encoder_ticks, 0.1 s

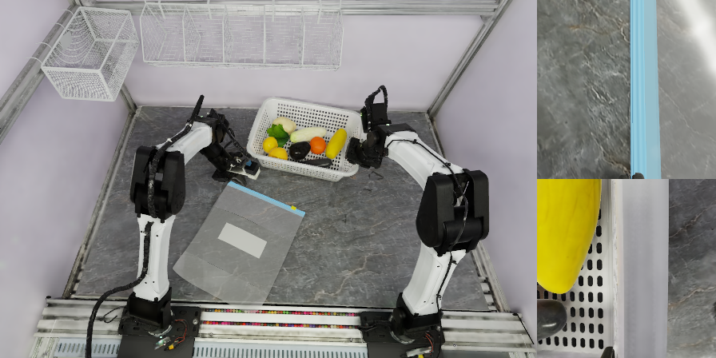R joints 9 114 89 -42 0 24, 464 -227 85, 39 7 -92, -22 -96 -17, 17. L joints -12 134 106 -66 32 103, 404 124 32, -18 -51 -84, -91 40 -5, 3. Camera -87 29 845, 53 1 -85, 3 -100 0
2152,3346,3059,1573,2045,2323,17,1911,3572,3257,1297,2416,3223,3

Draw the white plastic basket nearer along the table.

2112,3311,3023,1564,2049,2291,0,1900,3446,3198,1363,2484,3199,0
